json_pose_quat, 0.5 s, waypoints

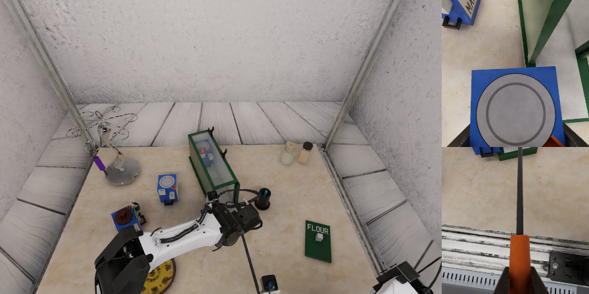R 23 -120 167, 55 7 -83, 11 -99 -2, 20. L 292 -2 101, 55 19 -82, 26 -96 -4, 71. Camera -75 5 863, 69 -4 -72, -4 -100 2
{"right": {"position": [0.023, -0.120, 0.167], "rotation": [0.024, -0.956, -0.048, -0.287], "gripper": 0.020}, "left": {"position": [0.292, -0.002, 0.101], "rotation": [0.060, -0.945, -0.121, -0.297], "gripper": 0.071}}

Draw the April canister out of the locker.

{"right": {"position": [0.075, -0.106, 0.159], "rotation": [0.051, -0.937, -0.084, -0.336], "gripper": 0.000}, "left": {"position": [0.313, 0.108, 0.108], "rotation": [-0.062, -0.921, 0.172, -0.343], "gripper": 0.030}}
